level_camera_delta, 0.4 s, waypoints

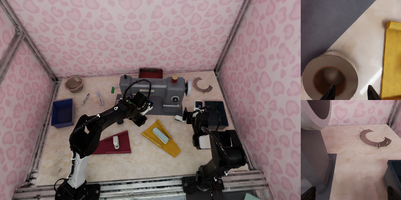R 250 906 538, 3 33 95, 100 -2 -2, 92. L -58 955 493, 21 96 20, 69 0 -73, 42. Camera 998, 0 83 56, 100 0 0

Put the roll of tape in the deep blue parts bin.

R500500500 L509521510502499498499
